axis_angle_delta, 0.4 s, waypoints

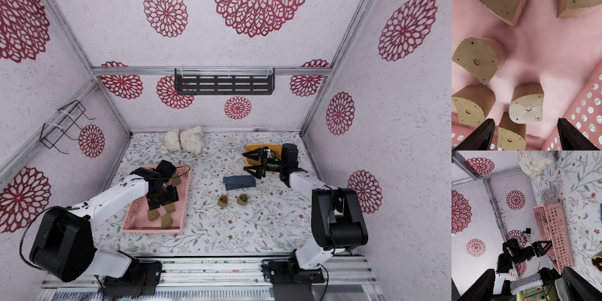R 384 -136 197, 27 95 -16, -26 -9 -96, 71. L 255 219 73, 9 4 -100, 37 -93 -1, 66. Camera -52 -41 799, 64 -1 -77, -1 -100 0

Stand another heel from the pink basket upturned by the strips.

right position: 0.0 0.0 0.0; rotation: 0.27 0.76 0.59 0.1; gripper: 7.2
left position: 0.2 -0.1 -3.1; rotation: -0.20 -0.65 -0.73 0.6; gripper: 6.6
